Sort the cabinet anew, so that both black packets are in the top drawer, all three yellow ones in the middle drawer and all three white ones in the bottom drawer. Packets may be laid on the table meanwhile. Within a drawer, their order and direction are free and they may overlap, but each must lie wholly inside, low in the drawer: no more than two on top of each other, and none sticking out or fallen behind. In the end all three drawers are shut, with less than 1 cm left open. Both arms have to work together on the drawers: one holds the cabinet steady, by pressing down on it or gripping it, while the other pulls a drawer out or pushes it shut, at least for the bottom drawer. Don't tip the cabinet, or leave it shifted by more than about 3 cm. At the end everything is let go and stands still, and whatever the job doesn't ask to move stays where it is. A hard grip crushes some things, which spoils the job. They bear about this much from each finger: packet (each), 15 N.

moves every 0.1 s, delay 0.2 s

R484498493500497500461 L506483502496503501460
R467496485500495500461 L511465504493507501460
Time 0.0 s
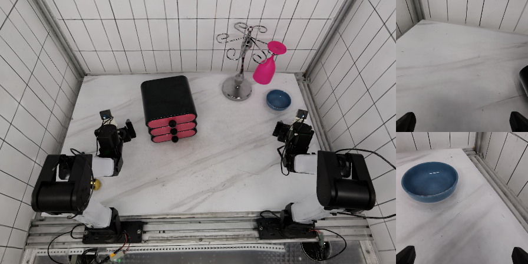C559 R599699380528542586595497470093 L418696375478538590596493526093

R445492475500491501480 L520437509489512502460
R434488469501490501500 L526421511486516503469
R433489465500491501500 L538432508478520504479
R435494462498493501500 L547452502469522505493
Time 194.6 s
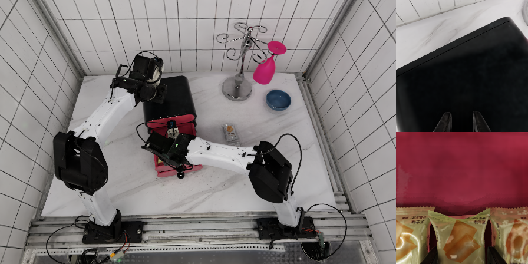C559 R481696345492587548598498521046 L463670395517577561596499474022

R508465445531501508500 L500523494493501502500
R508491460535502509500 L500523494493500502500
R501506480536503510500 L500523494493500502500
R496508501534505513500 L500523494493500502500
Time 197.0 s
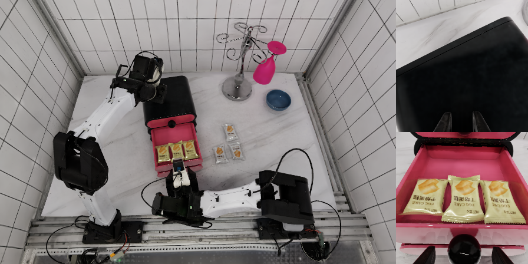C559 R484694327480542588598500522060 L463670395517577561596499474022

R487496551510500506500 L500523494493501502500
R487499556513499505500 L500523494493501502500
R487500559513499503500 L500523494493501503500
R486498560514498503500 L500523494493500502500
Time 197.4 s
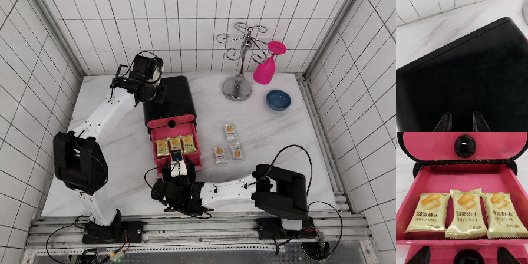C559 R481692338480535592598503520065 L463670395517577561596499474022

R485496553512497502500 L500523494493501502500
R484493547510496502500 L500523494493501502500
R482489540507495503500 L499523494493500502500
R483488536505495504500 L500523494493501502500
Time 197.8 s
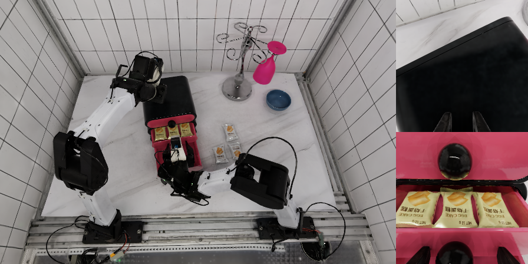C559 R480696357483523596598497518065 L463670395517577561596499474022

R485491529504495504500 L500523494493501503500
R488495524502496504500 L500523494493500502500
R490498515501496503500 L500523494493500502500
R491498510501496503500 L500523494493501502500
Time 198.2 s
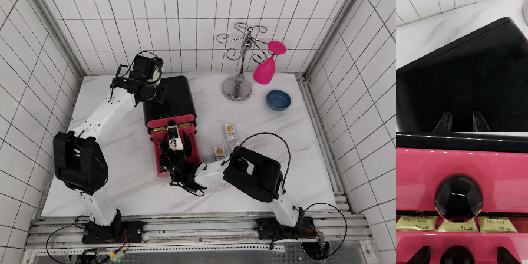C559 R477694365482519596598497519065 L463670395517577561596499474022

R492498507501496503500 L500523494493501502500
R492499507500497504500 L500523494493501502500
R493500507500497503500 L500523494493500502500
R493500507500497503500 L500523494493500502500
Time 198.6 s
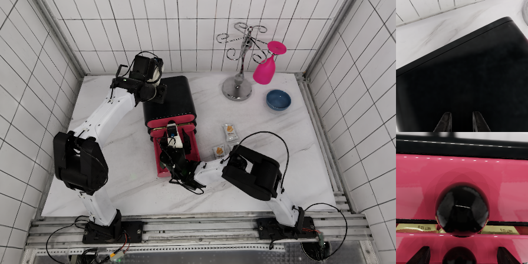C559 R476694366481519596598497520065 L463670395517577561596499474022

R495500506500498503500 L499523494493501502500
R497499504 L500523494493501502500
R498499502 L500523494493500502500
R498499500 L500523494493500502500
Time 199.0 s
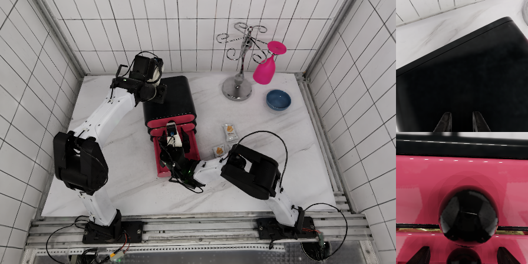C559 R475694367479519596598499522065 L463670395517577561596499474022

L500523494493501502500
L500523494493501502500
R501500502 L500523494493501502500
R501500503 L500523494493501502500
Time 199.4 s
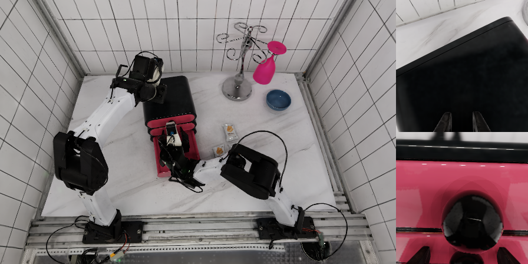C559 R474694368478518596597500523065 L463670395517577561596499474022

R500500504 L500523494493501502500
R500500505 L500523494493500503500
R501500506 L500523494493500502500
R500500500 L500523494493501502500
R500500500 L500523494493501502500
L500523494493501502500
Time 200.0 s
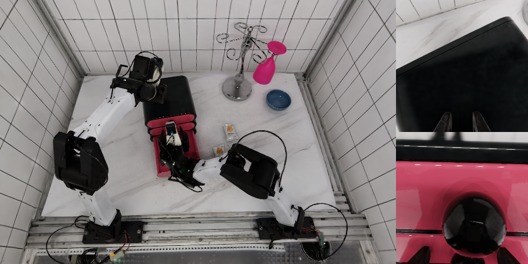C559 R474694368478518596597500523065 L462670395517577561596499474022

L500523494493501502500
R504500483498500499500 L500523494493501502500
R508500466496500499500 L500523494493501502500
R529499452481500496500 L500523494493501502500
R546493440468500494500 L500523494493501502500
R568486452459502494500 L500523494493501502500
R585495463455503492500 L500523494493501502500
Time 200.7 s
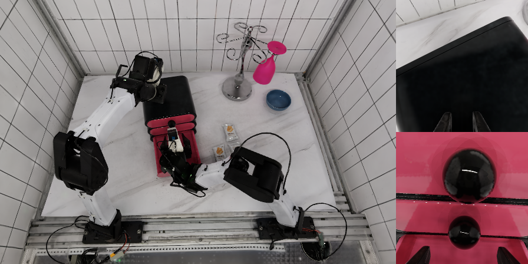C559 R478696360477528593597498524065 L462670395517577561596499474022

R596525469452502486500 L500523494493501502500
R602546470450500481500 L500523494493501502500
R587559469457498483500 L500523494493501502500
R571558469465496487500 L500523494493501502500
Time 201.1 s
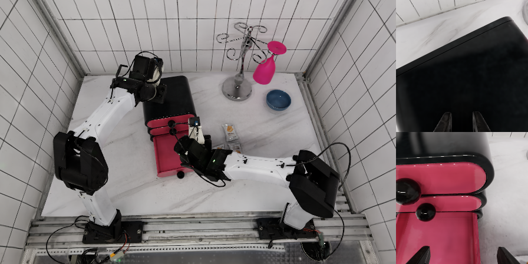C559 R502688355481564575598506520065 L462670395517577561596499474022

R549552473476495491500 L500523494493501502500
R534543480484494495500 L500523494493501502500
R521528486491495497500 L500523494493501502500
R514518492495496499500 L500523494493501502500
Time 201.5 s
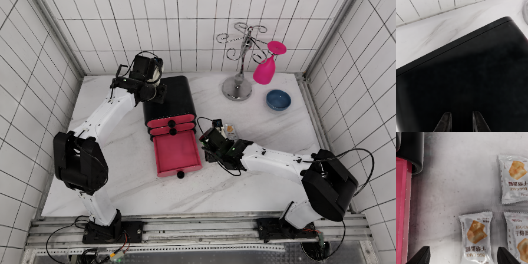C559 R520703352489583555598501518065 L462670395517577561596499474022

R507509494498496500500 L500523494493501502500
R506506494499497499500 L500523494493501502500
R506505493499498499500 L500523494493501502500
R506504493 L500523494493501502500
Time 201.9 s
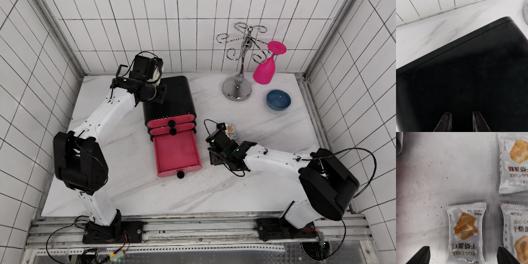C559 R524708351488585551598501520065 L462670395517577561596499474022

R507504493 L500523494493501502500
R507503493498499498500 L500523494493501502500
R506502494 L500523494493501502500
R504499496 L500523494493501502500
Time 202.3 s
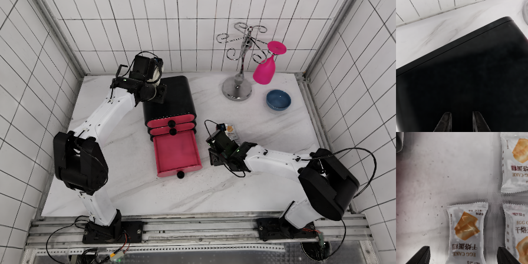C559 R524709350488586550598502521065 L462670395517577561596499474022

R504499497 L500523494493501502500
R503499497 L500523494493501502500
R502500498 L500523494493501502500
L500523494493501502500
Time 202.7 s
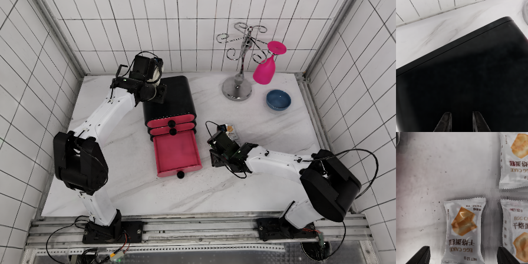C559 R525709349488586550598501522065 L462670395517577561596499474022

L500523494493501502500
L500523494493501502500
L500523494493501502500
L500523494493501502500
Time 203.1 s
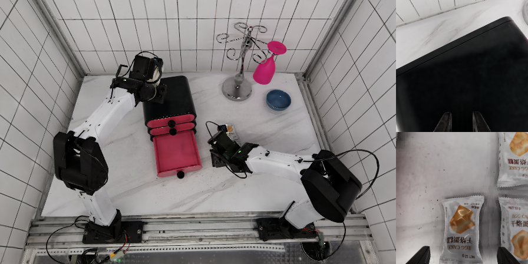C559 R525709349488586549598501522065 L462670395517577561596499474022

R499502502500501500495 L500523494493501502500
R498505503500502500495 L500523494493501502500
R498506503500502500490 L500523494493501502500
R497508504500503500493 L500523494493501502500
R497511505500504500500 L500523494493501502500
R497510505501504500500 L500523494493501502500
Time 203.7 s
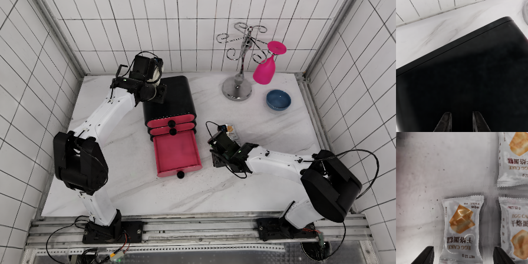C559 R525709349489586549598501522056 L462670395517577561596499474022

R496510506501504500500 L500523494493501502500
R496510506502504500500 L500523494493501502500
R497510506502504500500 L500523494493501502500
R498510506502504500500 L500523494493501502500
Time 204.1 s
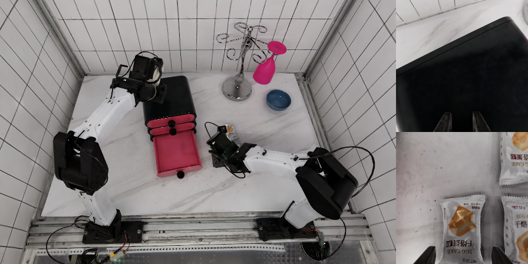C559 R525712349490587548598501519055 L462670395517577561596499474022

R498510506502504500500 L500523494493501502500
R499510505501503499500 L500523494493501502500
R499512504501503499500 L500523494493501502500
R499512503501502499500 L500523494493501502500
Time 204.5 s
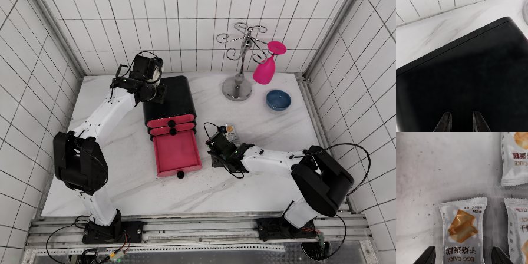C559 R524714350490587549599501517055 L462670395517577561596499474022

R500511503502502499500 L500523494493501502500
R500512503 L500523494493501502500
R499512504 L500523494493501502500
R499511504 L500523494493501502500
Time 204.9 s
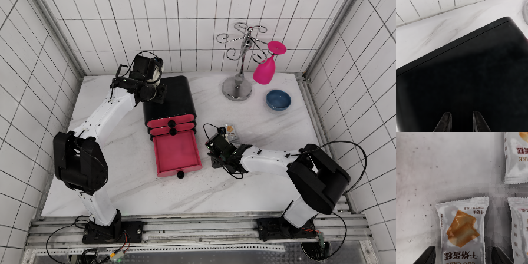C559 R525716350491587549599501517055 L462670395517577561596499474022

R499509503 L500523494493501502500
R499506503 L500523494493501502500
R499505503 L500523494493501502500
R499505503 L500523494493501502500
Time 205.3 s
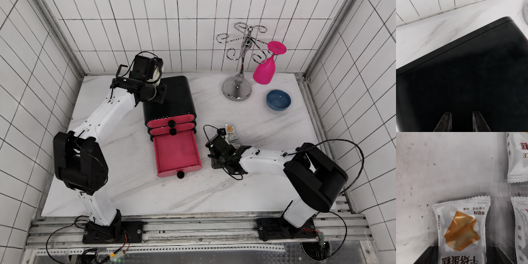C559 R525717350491587549599501516055 L462670395517577561596499474022

R500505502 L500523494493501502500
R500505502 L500523494493501502500
R499503500 L500523494493501502500
R500503499 L500523494493501502500
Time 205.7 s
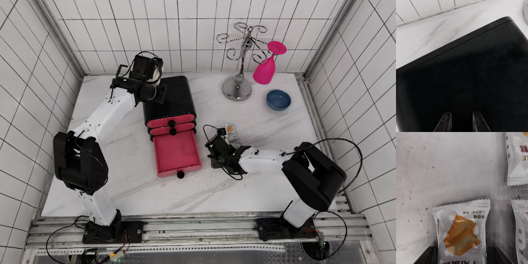C559 R524718351491586551599501515055 L462670395517577561596499474022

R500503497 L500523494493501502500
R500500500500500500500 L500523494493501502500
L500523494493501502500
L500523494493501502500
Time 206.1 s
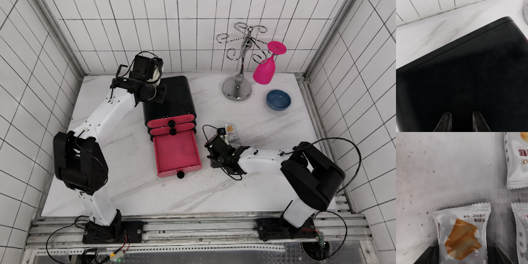C559 R524718352492585552599501514055 L462670395517577561596499474022

L500523494493501502500
R500500500500500500495 L500523494493501502500
R500500500500500500495 L500523494493501502500
R500500500500500500495 L500523494493501502500
R500500500500500500495 L500523494493501502500
R500500499500500500495 L500523494493501502500
R500500499500500500495 L500523494493501502500
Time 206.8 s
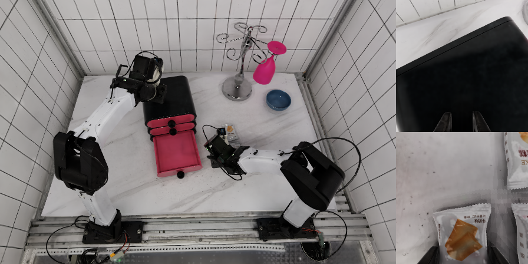C559 R524718352492585552599501514048 L462670395517577561596499474022

R501500499499500500495 L500523494493501502500
R501500499499500500495 L500523494493501502500
R500500499499500500495 L500523494493501502500
L500523494493501502500
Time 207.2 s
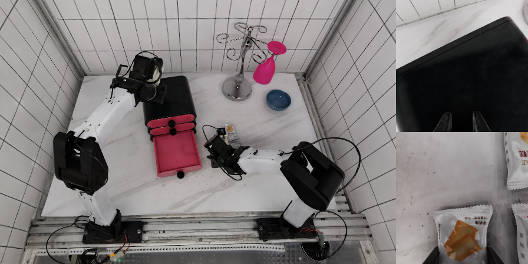C559 R524718352491585552599501514042 L462670395517577561596499474022

L500523494493501502500
L500523494493501502500
L500523494493501502500
L500523494493501502500
L500523494493501502500
L500523494493501502500
L500523494493501502500
L500523494493501502500
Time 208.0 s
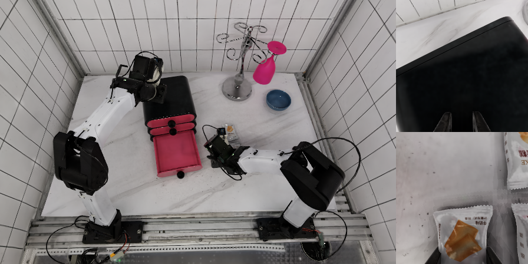C559 R524718352492585552599501514039 L462670395517577561596499474022

L500523494493501502500
L500523494493501502500
L500523494493501502500
R498482500 L500523494493501502500
R497464500500499500500 L500523494493501502500
R484441499500496500500 L500523494493501502500
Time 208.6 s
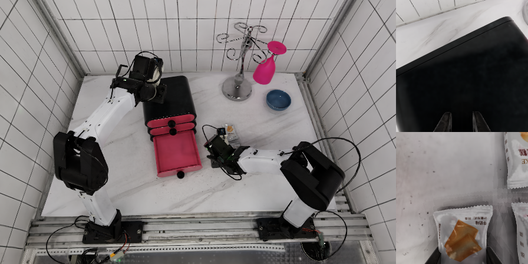C559 R524718351492586551599501514039 L462670395517577561596499474022

R469421501502493502500 L500523494493501502500
R445432499503491506500 L500523494493501502500
R434456494502491507500 L500523494493501502500
R427484490501493507500 L500523494493501502500
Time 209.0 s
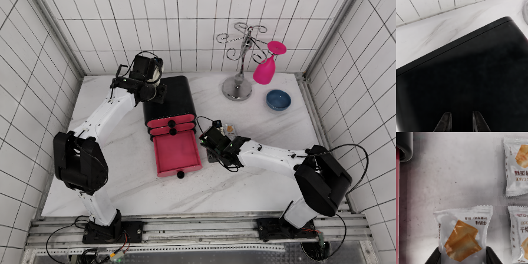C559 R517702352489586549598502519039 L462670395517577561596499474022

R422500491501495508500 L500523494493501502500
R419500495502496510500 L500523494493501502500
R416493499504497514500 L500523494493501502500
R430503502505498514500 L500523494493501502500
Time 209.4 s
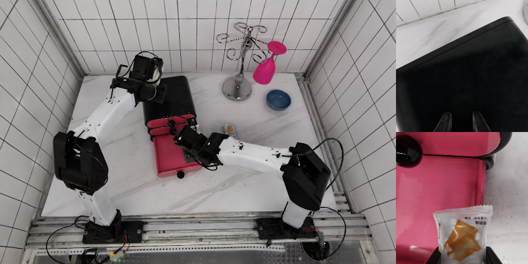C559 R493697347479586546595507530039 L462670395517577561596499474022

R445518503505499512500 L500523494493501502500
R466529502503501508500 L500523494493501502500
R474530503501502507500 L500523494493501502500
R478518503500502507500 L500523494493501502500
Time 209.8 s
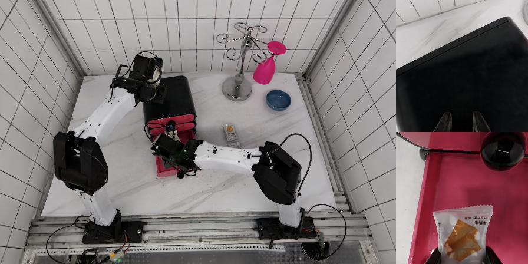C559 R475703343472585545593513534039 L462670395517577561596499474022

R480510503499501507500 L500523494493501502500
R482501503500501507500 L500523494493501502500
R483495505502501507500 L500523494493501502500
R485492506503501507500 L500523494493501502500
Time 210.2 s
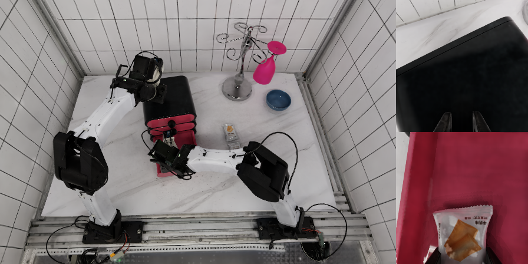C559 R472713342472587541594515532039 L462670395517577561596499474022

R487492506503501506500 L500523494493501502500
R487492506504501505500 L500523494493501502500
R487492507504501505500 L500523494493501502500
R489493506504500505500 L500523494493501502500
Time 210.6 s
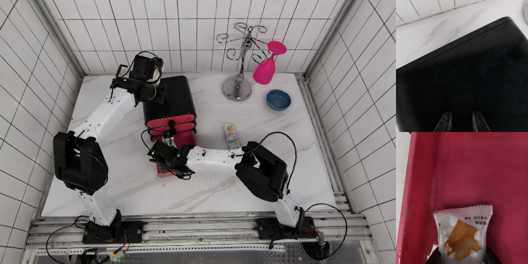C559 R471713342471587540594516531039 L462670395517577561596499474022

R493494504503500503500 L500523494493501502500
R497497503 L500523494493501502500
R499498501 L500523494493501502500
L500523494493501502500
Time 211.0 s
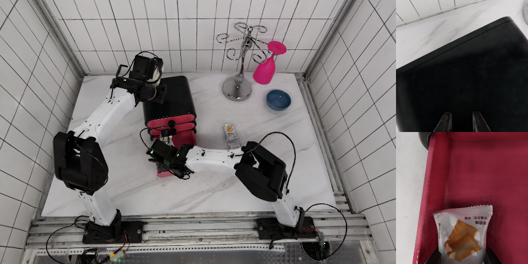C559 R468711343468585542593520531039 L462670395517577561596499474022

L500523494493501502500
L500523494493501502500
R500500500500500500507 L500523494493501502500
R500500500500500500507 L500523494493501502500
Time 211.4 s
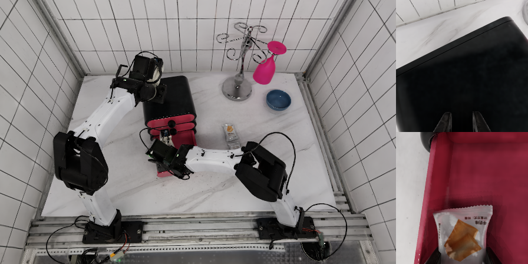C559 R468711343468584543593519531039 L462670395517577561596499474022

L500523494493501502500
L500523494493501502500
R501484500 L500523494493501502500
R501467500 L500523494493501502500
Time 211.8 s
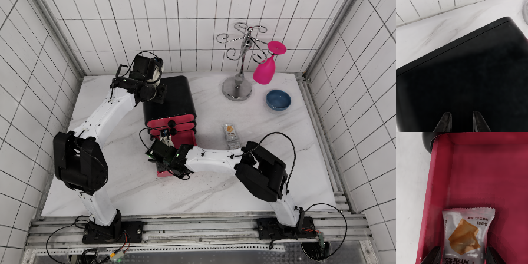C559 R468711343468584543593520532045 L462670395517577561596499474022

R520456501500501498500 L500523494493501502500
R541450502501503495500 L500523494493501502500
R567461503501504492500 L500523494493501502500
R585475507502506490500 L500523494493501502500
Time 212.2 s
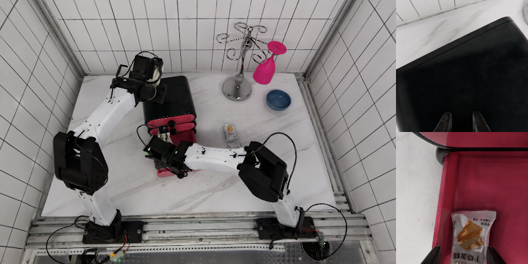C559 R468704344468584543593520531045 L462670395517577561596499474022

R597494510501507487500 L500523494493501502500
R596503510501506486500 L500523494493501502500
R591504508501505487500 L500523494493501502500
R588503507502503489500 L500523494493501502500
